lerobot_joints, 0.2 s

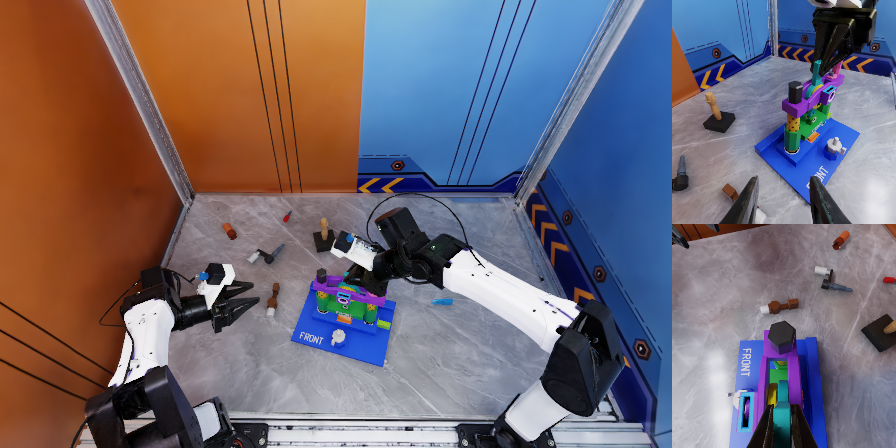R joints 40 94 79 -36 -24 -24, 287 25 205, 20 68 -71, 96 -29 0, 10. L joints 26 71 46 -57 76 81, 246 244 204, 45 -86 -25, -88 -47 0, 39. Camera -135 49 872, 66 1 -75, 1 -100 -1
{"right_j1.pos": 40.3, "right_j2.pos": 93.7, "right_j3.pos": 79.3, "right_j4.pos": -35.7, "right_j5.pos": -23.9, "right_j6.pos": -24.3, "right_grip.pos": 11, "left_j1.pos": 26.5, "left_j2.pos": 71.3, "left_j3.pos": 46.1, "left_j4.pos": -57.4, "left_j5.pos": 75.6, "left_j6.pos": 81.4, "left_grip.pos": 42}

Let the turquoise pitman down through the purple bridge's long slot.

{"right_j1.pos": 40.3, "right_j2.pos": 94.1, "right_j3.pos": 77.6, "right_j4.pos": -33.4, "right_j5.pos": -24.3, "right_j6.pos": -24.6, "right_grip.pos": 0, "left_j1.pos": 26.5, "left_j2.pos": 71.3, "left_j3.pos": 46.1, "left_j4.pos": -57.4, "left_j5.pos": 75.6, "left_j6.pos": 81.4, "left_grip.pos": 42}
